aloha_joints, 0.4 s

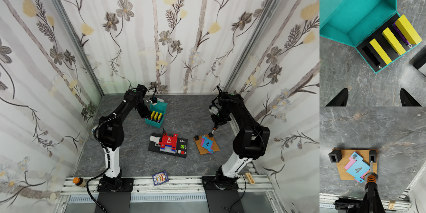R joints -5 100 90 -82 1 -17, 309 -333 163, -6 -2 -100, 21 -98 0, 7. L joints -18 117 108 -65 7 43, 430 149 155, 21 -18 -96, -87 -48 -11, 78. Camera -130 52 908, 63 -1 -78, -2 -100 0
[-0.308, 2.040, 1.877, -1.139, 0.119, 0.744, 0.81, -0.080, 1.750, 1.567, -1.434, 0.020, -0.299, 0.08]

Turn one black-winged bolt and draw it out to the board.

[-0.308, 2.040, 1.877, -1.139, 0.119, 0.744, 0.81, -0.092, 1.743, 1.492, -1.355, 0.012, -0.303, 0.00]
